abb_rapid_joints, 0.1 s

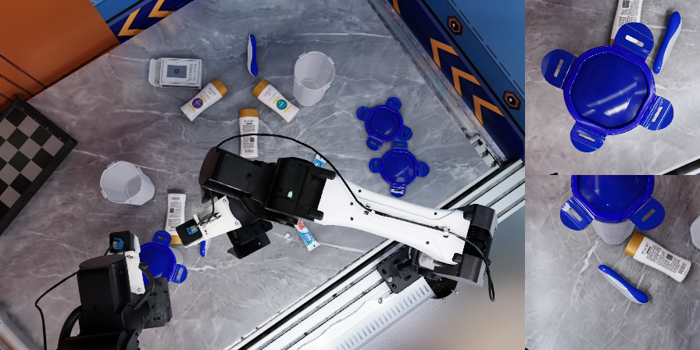R joints 39 101 98 -62 -23 -39, 281 7 222, 5 55 -84, 99 -10 -1, 92. L joints -27 85 89 -81 0 -1, 260 173 233, 21 -12 -97, -45 -90 1, 59. Camera 216 -34 1023, 12 -8 -99, -56 -83 0
T_ROB_R: MoveAbsJ [38.6,101.2,97.6,-61.7,-23.1,-39.5], vmax, fine, tool0;
T_ROB_R: g_MoveTo 92.0;
T_ROB_L: MoveAbsJ [-27.3,84.6,89.1,-81.1,0.4,-1.1], vmax, fine, tool0;
T_ROB_L: g_MoveTo 59.4;

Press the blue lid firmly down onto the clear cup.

T_ROB_R: g_MoveTo 92.6;
T_ROB_L: MoveAbsJ [-27.1,83.9,88.3,-79.5,0.1,-1.3], vmax, fine, tool0;
T_ROB_L: g_MoveTo 60.4;
